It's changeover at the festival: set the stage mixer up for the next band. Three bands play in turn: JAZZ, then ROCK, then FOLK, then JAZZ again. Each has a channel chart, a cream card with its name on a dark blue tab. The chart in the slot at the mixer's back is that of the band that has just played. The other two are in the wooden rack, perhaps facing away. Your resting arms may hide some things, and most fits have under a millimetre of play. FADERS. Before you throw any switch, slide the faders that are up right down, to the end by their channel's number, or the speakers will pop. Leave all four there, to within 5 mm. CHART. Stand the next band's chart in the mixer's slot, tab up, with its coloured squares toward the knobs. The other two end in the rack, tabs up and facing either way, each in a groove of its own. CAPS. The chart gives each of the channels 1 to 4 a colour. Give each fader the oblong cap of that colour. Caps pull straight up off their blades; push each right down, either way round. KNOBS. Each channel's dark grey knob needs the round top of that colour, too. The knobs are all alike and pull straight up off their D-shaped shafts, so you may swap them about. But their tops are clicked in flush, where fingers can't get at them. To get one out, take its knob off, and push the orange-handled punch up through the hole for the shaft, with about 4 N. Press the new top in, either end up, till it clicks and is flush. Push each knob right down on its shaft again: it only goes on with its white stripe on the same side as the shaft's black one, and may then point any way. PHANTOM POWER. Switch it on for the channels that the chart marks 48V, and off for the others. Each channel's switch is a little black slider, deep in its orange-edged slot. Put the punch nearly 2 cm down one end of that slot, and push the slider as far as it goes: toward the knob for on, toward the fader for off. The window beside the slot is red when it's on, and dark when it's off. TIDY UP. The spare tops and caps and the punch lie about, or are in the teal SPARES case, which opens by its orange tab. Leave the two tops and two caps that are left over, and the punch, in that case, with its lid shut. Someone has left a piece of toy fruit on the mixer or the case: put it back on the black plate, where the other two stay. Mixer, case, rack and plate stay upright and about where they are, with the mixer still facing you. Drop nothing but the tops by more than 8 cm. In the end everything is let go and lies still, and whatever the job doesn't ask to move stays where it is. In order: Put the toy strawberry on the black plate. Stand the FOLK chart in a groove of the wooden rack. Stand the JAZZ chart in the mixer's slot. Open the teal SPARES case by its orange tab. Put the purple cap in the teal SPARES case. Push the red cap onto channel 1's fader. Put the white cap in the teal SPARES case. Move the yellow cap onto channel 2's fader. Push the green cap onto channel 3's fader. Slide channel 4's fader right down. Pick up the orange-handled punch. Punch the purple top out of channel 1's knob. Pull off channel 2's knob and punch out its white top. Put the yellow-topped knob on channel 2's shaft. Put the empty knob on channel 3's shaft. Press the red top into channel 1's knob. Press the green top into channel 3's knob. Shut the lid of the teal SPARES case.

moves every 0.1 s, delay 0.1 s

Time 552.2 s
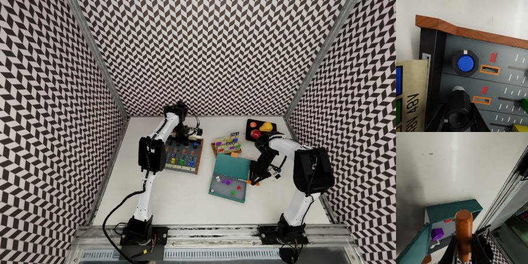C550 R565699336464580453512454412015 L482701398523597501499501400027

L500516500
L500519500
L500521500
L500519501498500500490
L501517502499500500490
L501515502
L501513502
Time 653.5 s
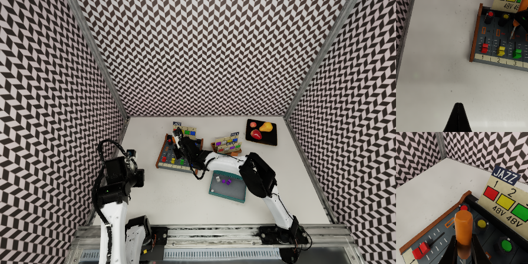C550 R473684384448550569580500560015 L431674338499576565600501501000

R572520434471487469490
R572525432470487468490
R571527432470486469490
R571525433471486470490
R569525435472486471490
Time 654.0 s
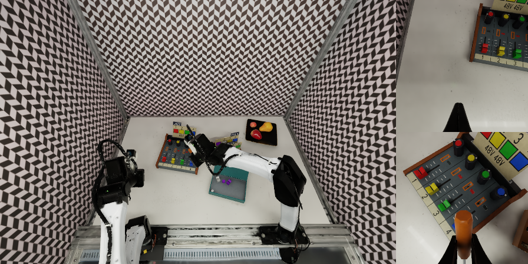C550 R497686363464583542570494571015 L431674338499576565600501501000

R567524437473487473490
R563528439475487474490
R562531441475487475490
R557535446477489477490
R552536451479490479490
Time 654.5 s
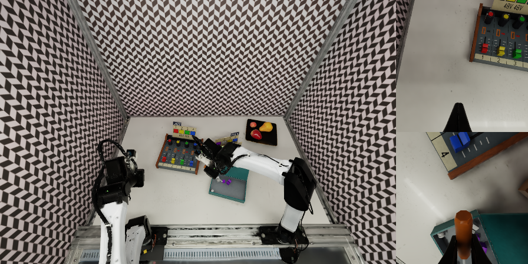C550 R516695347486598517560495580015 L431674338499576565600501501000

R539535462484493485490
R527534472488494490490
R516533481491496494490
R509534488493497497490
R505530491494498498490
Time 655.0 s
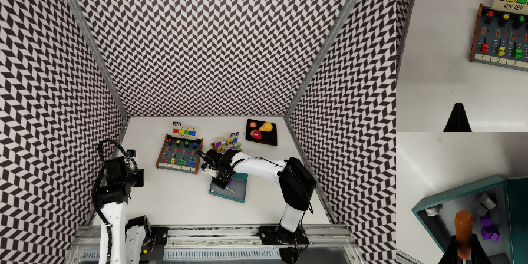C550 R527708338501600504554497584015 L431674338499576565600501501000

R505526491495499498490
R505517491495499499490
R505511491495499499490
R506509490495499498490
R508508489494499497490
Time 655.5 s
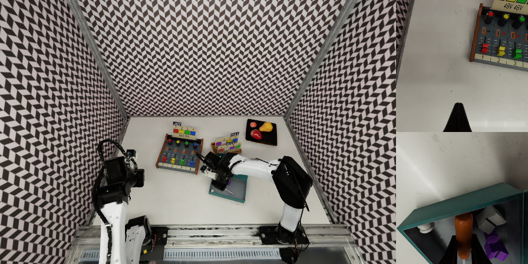C550 R526712338500600504553497584015 L431674338499576565600501501000

R508509488494499497490
R509508488494499497490
R508508490495499497490
R506505492496499498490
R504502495497500498490
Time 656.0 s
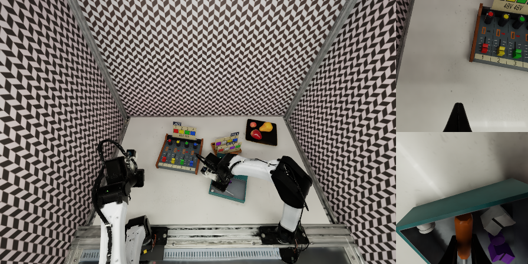C550 R527714336501600501553499585015 L431674338499576565600501501000

R503501497
R502500499
hold
hold
hold
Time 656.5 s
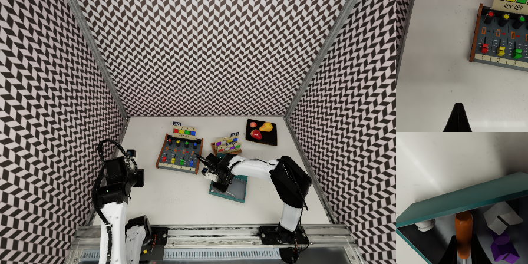C550 R528714335502600499553500585015 L431674338499576565600501501000

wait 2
R499500501500500500517
R499500501500500500517
R499500501501500500514
R498497502
R497496502
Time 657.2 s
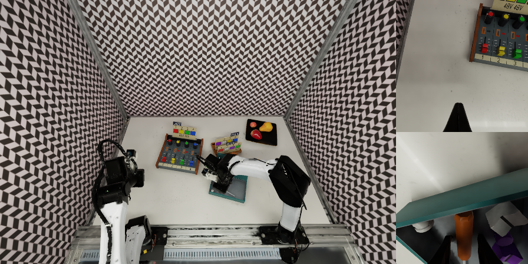C550 R529715335503600498553500585031 L431674338499576565600501501000

R497496503
R497490502
R498484502
R500470506503508502500
R502457509504515502500
R509450520507530503500
R517450529510543503500
